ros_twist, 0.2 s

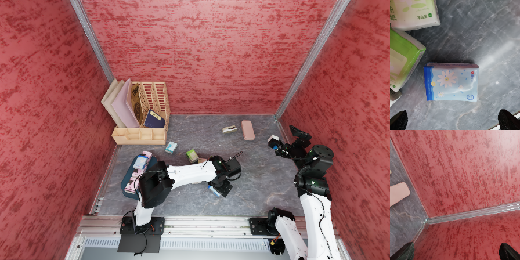R 300 -332 340, 99 6 -11, 13 -29 95, 82. L 169 -52 80, 10 -9 -99, -65 -76 1, 89. Camera -120 59 879, 63 0 -77, 1 -100 0

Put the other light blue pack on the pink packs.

right_twist: {linear: {x: 0.000, y: 0.000, z: 0.000}, angular: {x: 0.00, y: 0.00, z: 0.00}}
right_gripper: {position: 0.082}
left_twist: {linear: {x: 0.005, y: -0.005, z: -0.101}, angular: {x: 0.03, y: 0.01, z: -0.03}}
left_gripper: {position: 0.090}
